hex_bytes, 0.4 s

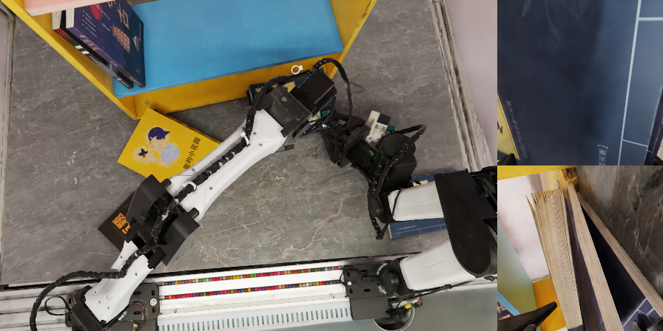R 182 709 229, -57 34 75, 8 93 -36, 61. L 49 701 237, -9 93 35, 16 36 -92, 86. Camera 756, 0 98 18, 100 0 0

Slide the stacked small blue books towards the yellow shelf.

8147C183C7F67FF7FF5988019127E07FD7FF80012F
